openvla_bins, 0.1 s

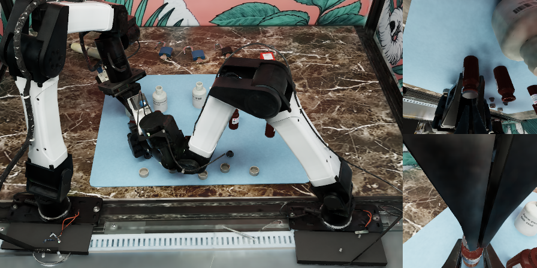R -165 -23 1158, -53 -40 75, 83 -41 37, 25. L -165 -58 1127, 26 85 46, 73 -48 49, 4. Camera 862, 0 -69 -72

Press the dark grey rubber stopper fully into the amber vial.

128 128 128 128 128 128 0 126 133 131 126 126 131 9
